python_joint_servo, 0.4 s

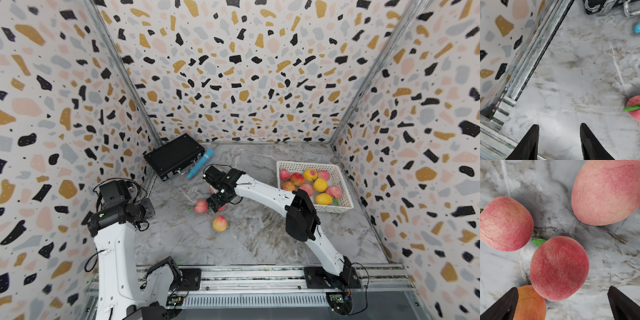R joints 57 136 124 -62 -1 14, 287 139 77, 14 23 -96, 68 -73 -7, 90. L joints 30 55 53 -59 0 0, 199 421 175, 42 24 -87, 51 -86 1, 40. Camera -57 65 790, 64 -2 -77, -1 -100 2
right.servo_j([0.995, 2.382, 2.168, -1.086, -0.020, 0.250])
right.gripper.move(0.090)
left.servo_j([0.520, 0.959, 0.929, -1.037, -0.008, -0.004])
left.gripper.move(0.040)

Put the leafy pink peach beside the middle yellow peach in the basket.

right.servo_j([0.999, 2.426, 2.058, -0.897, -0.018, 0.254])
